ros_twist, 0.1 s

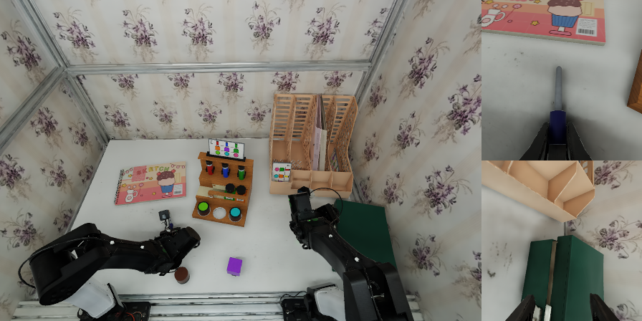R 272 -384 105, 48 -70 -52, -1 -60 80, 51. L 269 175 20, 79 26 -56, 30 -95 -2, 15. Camera -127 -76 873, 65 -1 -76, -2 -100 0

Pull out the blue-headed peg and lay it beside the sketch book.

right_twist: {linear: {x: 0.000, y: 0.000, z: 0.000}, angular: {x: 0.00, y: 0.00, z: 0.00}}
right_gripper: {position: 0.052}
left_twist: {linear: {x: 0.000, y: 0.000, z: 0.000}, angular: {x: 0.00, y: 0.00, z: 0.00}}
left_gripper: {position: 0.000}
